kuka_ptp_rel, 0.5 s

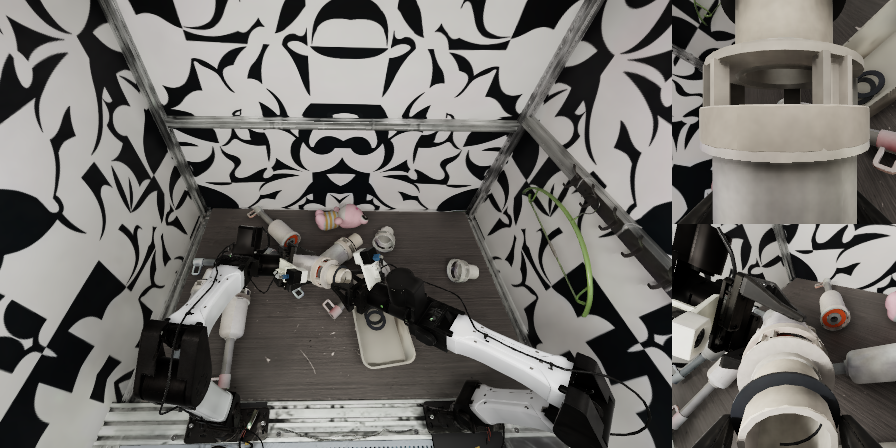R joints 48 71 49 2 -4 17, 271 9 254, 59 73 -34, 67 -68 -30, 64. L joints -9 90 64 -24 62 96, 340 102 209, 16 -92 -37, -70 15 -70, 71. Camera -91 66 900, 65 -5 -76, -3 -100 4

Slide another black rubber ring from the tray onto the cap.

R: PTP_REL {A1 0.27, A2 3.11, A3 1.15, A4 1.65, A5 0.12, A6 -0.22}
R: GRIP(53.3)
L: GRIP(57.4)
